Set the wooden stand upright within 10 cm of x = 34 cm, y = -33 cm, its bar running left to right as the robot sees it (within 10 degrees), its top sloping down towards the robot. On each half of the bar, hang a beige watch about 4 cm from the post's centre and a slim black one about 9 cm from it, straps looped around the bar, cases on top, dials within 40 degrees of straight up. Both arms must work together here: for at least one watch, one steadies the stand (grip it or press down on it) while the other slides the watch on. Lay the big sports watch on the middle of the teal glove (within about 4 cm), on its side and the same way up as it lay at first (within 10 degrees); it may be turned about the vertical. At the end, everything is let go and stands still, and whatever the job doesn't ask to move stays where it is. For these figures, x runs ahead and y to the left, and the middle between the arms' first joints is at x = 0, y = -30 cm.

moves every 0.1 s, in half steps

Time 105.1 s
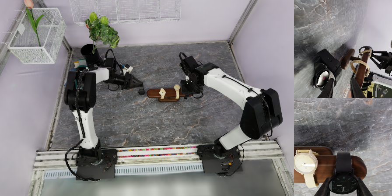C562 R550689355501598522600498504040 L486698371591542502542409502025

L517520507498496505500
L511520504498496505500
L507520501496498506500
L504522500496498506500
L505522497496498506500
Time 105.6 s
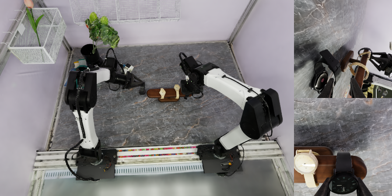C562 R550689355501598522600498504040 L488698373591542503541409501025

L505522497496498506500
L505522497496498506500
L503520496496498506500
L501518497495498504500
L499514498
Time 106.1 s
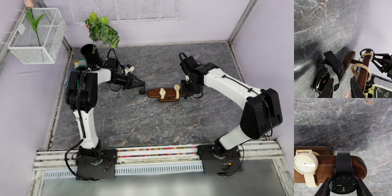C562 R550689355501598522600498504040 L488699372590543504543410502025

L497508499
hold
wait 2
L504498500
L509498500
L515498499
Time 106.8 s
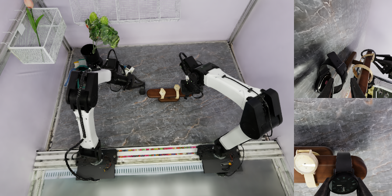C562 R550689355501598522600498504040 L489701372590544504544410504025

L519498498
L515498499
L512498501
L506496504
L502496504
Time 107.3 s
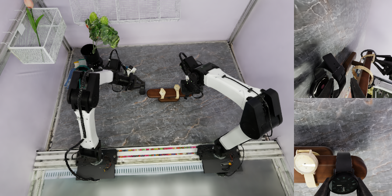C562 R550689355501598522600498504040 L491701372590544503544410504025

L501496502
L501496502
L501496502
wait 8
R500500500500500500514 L500498500503500501475
R500500500500500500508 L500498500503500501475
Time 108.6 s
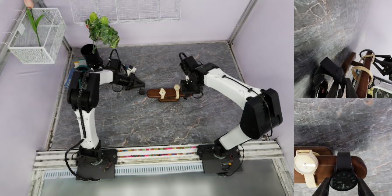C562 R550689355501597522600498504047 L491701372590544503544410504007

L500498500502500499491
hold
hold
hold
hold
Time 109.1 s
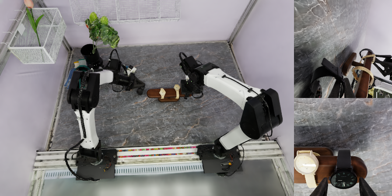C562 R550689355501597522600498504048 L491701372590544504544410503005

R502490495
R501480493 L500496500
R495458485499498503500 L500484500
R488434479499496507500 L500474500
R452428465496486524500 L495458489505502506497
R420432449489476538500 L488442479510504511497
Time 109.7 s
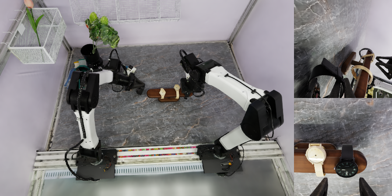C562 R548684354499598521600500505048 L491700372589545503544411504005

R391442434482468551500 L471456448524510528497
R374450427475462559500 L454480418533516542497
R365450427473458564500 L442510392539526554497
R359448427472456567500 L437526386540536561497
R356446429470456567500 L436532389543546563497
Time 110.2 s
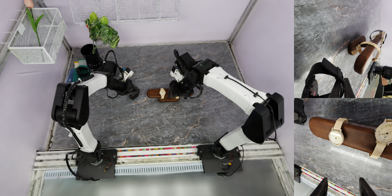C562 R525676341461592501590537524048 L483695355576565506564426479005

R354448430471454569500 L435532391544554565497
R354446430469454570500 L430532394542560564497
R354442430469454570500 L425532398538564566497
R355436434469454570500 L417536400534568566497
R359432436472454571500 L410538399529572566497
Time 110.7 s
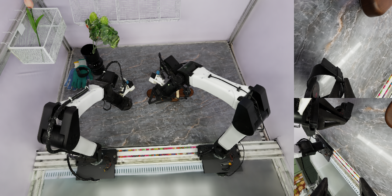C562 R502672330437573473566568531048 L473699336552585503571459443005

R375432442474458566500 L404536400522574565497
R389434449476462560500 L399532400519576564497
R411438456478468552500 L403522402517580558497
R426442462481472544500 L406512401515584555497
R449450471485478534500 L432484413517590541497
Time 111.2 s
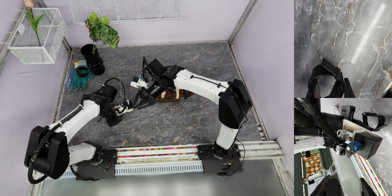C562 R482666321427545448534589530048 L457704315519598502541494409005

R463456478489484528500 L454462422517596532497
R477464484492488520500 L486434438520596515497
R485472487493492514500 L506418444520596504497
R489478492496494511500 L521406450522590494497
R491480491497494508500 L530396457523588489497
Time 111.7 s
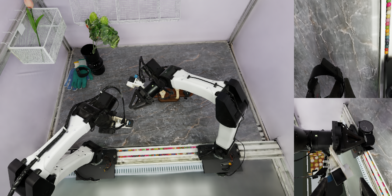C562 R479664320427538444527592528048 L457690306520597512485516402005

R492482493497494508500 L530406455520580486497
R492482493497494508500 L527418454516572488497
R496486491498496505500 L520436457513560490497
R498492492 L515448462512552492497
R498496496 L510460471508538494497
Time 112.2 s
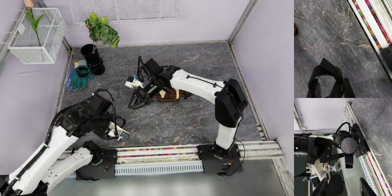C562 R478662319427536442524593527048 L461677301533593517453531418005

L508470479505528496497
L507480486501516497497
L504484489499510498497
L506484493499506498497
L504484494
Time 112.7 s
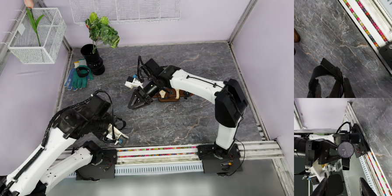C562 R478662318427535442524593527048 L462675299535592515444533424005

L505484496
L503486496
L503488496
L503494496
hold
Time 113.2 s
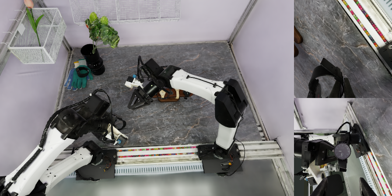C562 R478662318427535442524593527048 L462673298536592515444534425005

hold
hold
hold
hold
hold
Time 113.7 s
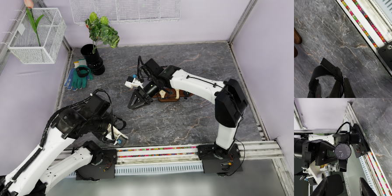C562 R478662318427535442524593527048 L462673298536592514444534424005

hold
R495502498496500502522
R489504496493498503522
R478512491482498509513
R468520484472496511500
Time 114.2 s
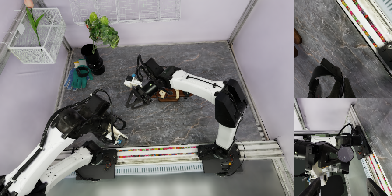C562 R476661319425532442521595525069 L462673298536592514444534425005

R456532477464494513500
R449534476462494514500
R449524476470494512500
R456510477479496512500
R461498479489496510500
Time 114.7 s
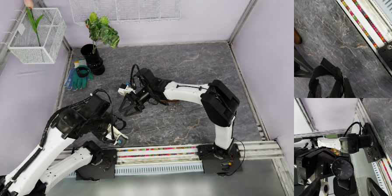C562 R468666314425517436515599508070 L462673298536592514444534425005

R467500478494498507500
R476510483
R482518486
R489524496
R494526501
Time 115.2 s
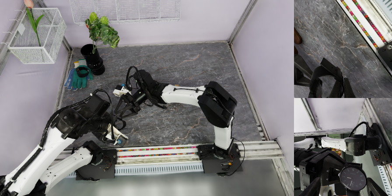C562 R464663311426513434511599506070 L462673298536592514444534425005

R496526500
R496526497
R496526497
R497526499
R497524499
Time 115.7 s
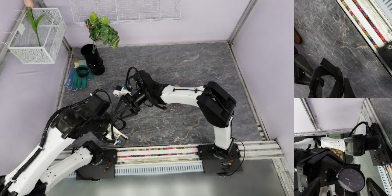C562 R464665311426513434512599506070 L462673298536592514444534425005

R498520501
R498510501
hold
hold
hold
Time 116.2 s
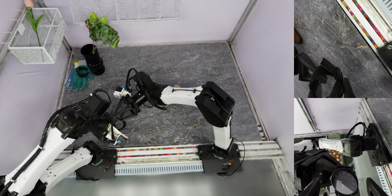C562 R464667311425514435513599506070 L462673298536592514444534425005

hold
R500500500504498498500
R502500499506498495500
R501500497515498490500
R499494498524496486500
R500494496531496485500
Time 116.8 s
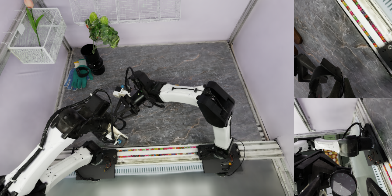C562 R463666311426521436517598513070 L462673298536592514444534425004

R504500494530494484500
R512514492524496480500
R513516494519496480500
R511516495515496484500
R509510496510496489500
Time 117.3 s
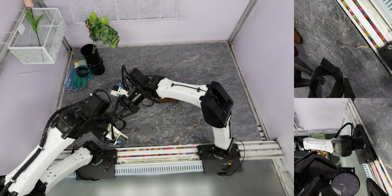C562 R463667310430536438525593527070 L462673298536592514444534425004

R507506497507498492500
R505500497
R502496499
R500492500
R500490500
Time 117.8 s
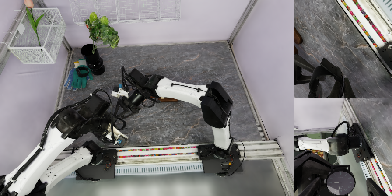C562 R464668310432540439528592529070 L462673298536592514444534425004

R498492501
hold
hold
hold
hold
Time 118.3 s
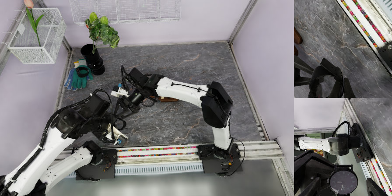C562 R464667310432540439527592529070 L462673298536592514444534425004

R499502498498500501466
R498502496498500501466
R498502496498500501481
hold
hold
hold
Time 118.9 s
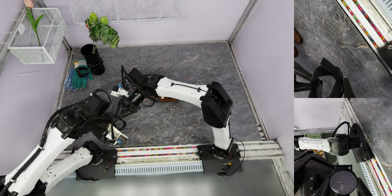C562 R464667310432540439528591530040 L463673298536592514444534425004

R498500496498500501507
hold
hold
hold
hold
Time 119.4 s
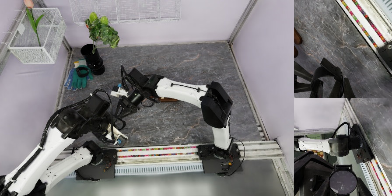C562 R463668310431540439528592529040 L462673298536592514443534425004

R503500496
R503500496
R504500498
R504498498
R504498498
R503498496
R504500498
R504500498
R504500498
R504500498
hold
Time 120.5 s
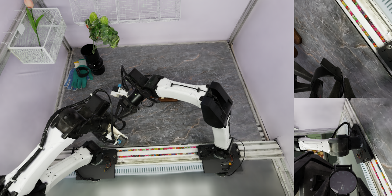C562 R463668310431540439527592529040 L462673298536592514443533425004

hold
hold
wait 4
L501500502502502499521
L501500502502502499521
L501500502500502500516
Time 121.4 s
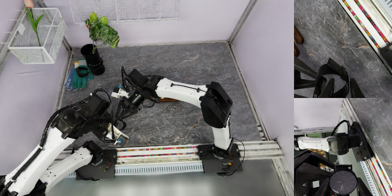C562 R464668309432540438528592528040 L463672299537592515444535425023

R495492504 L496502495
R495492504 L495504494
R495492504 L495504494
R495492504 L489488492
R495492504 L483472488
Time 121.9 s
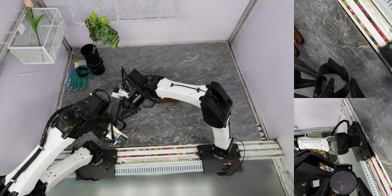C562 R464669309432540438529592528040 L462672299536592515443535426024

R495492504 L472444491497494499500
R495492504 L464420495501490497500
R498498514509506496500 L462430509506480495500
R499504527512512488500 L462452518508472494500
R509518556524526471500 L472478516506476495500
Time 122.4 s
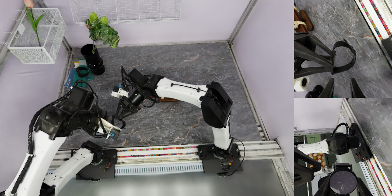C562 R464668310432543441531590530040 L455661303535590526455540420024

R517532583534538455500 L482482513506482495500
R528546602541548441500 L495484503506492495500
R535554612543554431500 L498484501505496496500
R543566619542558425500 L502486499505498496500
R551580622540560421500 L502486499505498496500
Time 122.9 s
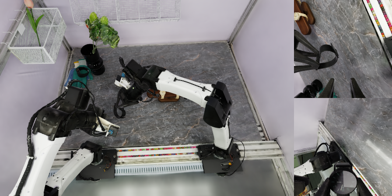C562 R464669326436572473561569540040 L454660304534590528460541418024

R559598620538562418500 L502486499505498496500
R569604618537564416500 L502486499
R576598617540566417500 L502488499
R576586614544566421500 L502494499
R580576604546562425500
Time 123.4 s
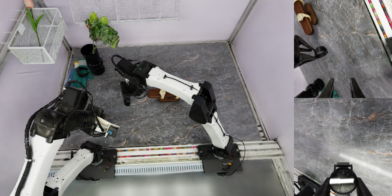C562 R470680345463593507590534527040 L454659304535588531460544419024

R583570596546560429500
R589558575537548443500
R593544556528536456500
R588530536519524469500
R579516527514518478500
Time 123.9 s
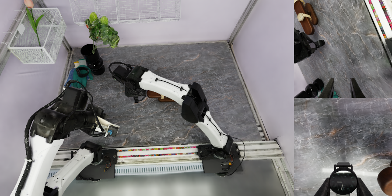C562 R481692354497596528600501510040 L454659304536588531461544419024

R556490524513512490500
R540472528516512497500
R530474526514510498500
R527484520511508495500
R526494518507508492500
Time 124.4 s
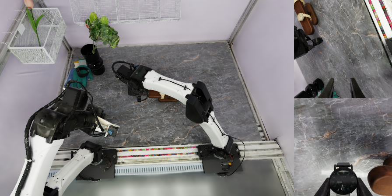C562 R484690355496595531600501508040 L454659304536588531461544419024

R527496516506508490500
R529496515506508490500
R527496516506508490500
R527496514506508490500
R521496508504506494500
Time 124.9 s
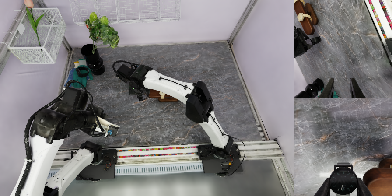C562 R486690357499594534600499506040 L454659304536588531461544419024

R512498503503504496500
R506498499
R504498498
hold
hold
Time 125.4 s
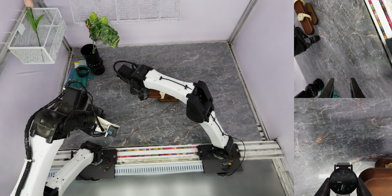C562 R488689358501594535600497504040 L454659304536588531461544419024

hold
hold
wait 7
R502500499
R508500498
R521498497
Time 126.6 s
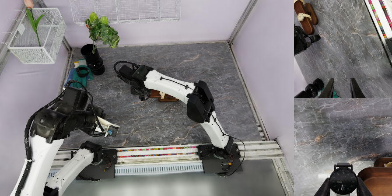C562 R488690357502594535600497504040 L454659304536588531461544419024

R529496500501498502500
R532494502
R529492506
R525496506
R520498506499494503500
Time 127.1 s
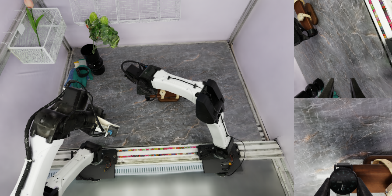C562 R496689357502594535600496503040 L454659304536588531461544419024

R520500504501494502500
R520500504501494502500
R521500501505494502500
R516498501511496504500
R512498503515496504500
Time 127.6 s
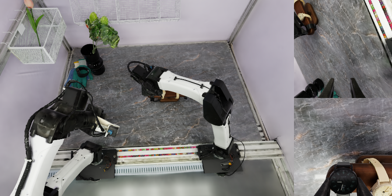C562 R502690356502593536600497504040 L454659304536588531461544419024

R510496506517496503500
R505494511519498502500
R503494512516498501500
R501494511513498500500
R498496510511498499500
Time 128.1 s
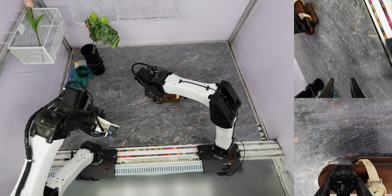C562 R505689356500590543600498503040 L454659304536588531461544419024

R495496509508496498500
R494498507506496499500
R495498504505496497500
R496498502
R496498502
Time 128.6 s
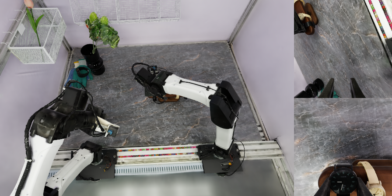C562 R505689357500589545600498504040 L454659304536588531461544419024

R496498500
hold
hold
hold
hold
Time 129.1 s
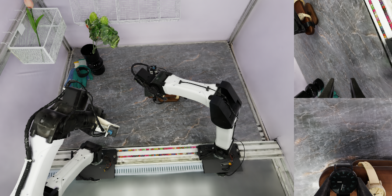C562 R505689357501589546600497505040 L454659304536588531461544419024

R498500501501500502514
R498502501500500500508
hold
hold
hold
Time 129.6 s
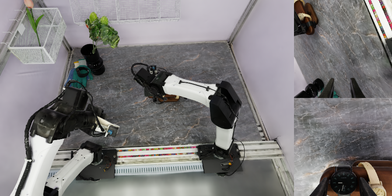C562 R505689357500589546600497505048 L454659304536588531461544419024

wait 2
R501492493
R501482488
R509458476
R517432465
R539410461
R562402457
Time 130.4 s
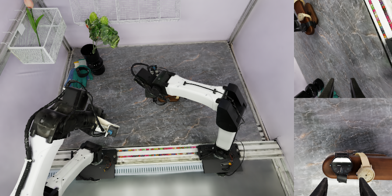C562 R506683352500589546600496507048 L454659304536588531461544419024

R573416463
R574438465497506499500
R562474473495506494500
R549496477491504491500
R533508486492504493500
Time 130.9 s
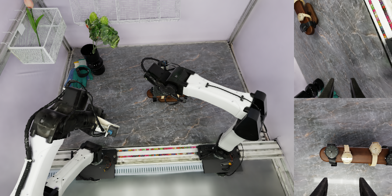C562 R515667347496588548600500507048 L454659304536588531461544419024

R524510491495504494500
R520510495496504495500
R516508497496504497500
R516506497
R514506498
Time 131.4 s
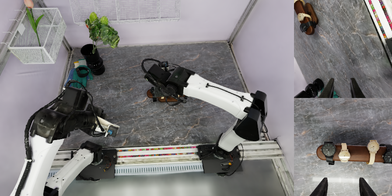C562 R516668346499588547600498507048 L454659304536588531461544419024

R513504498
R509502500
R504502500
hold
hold
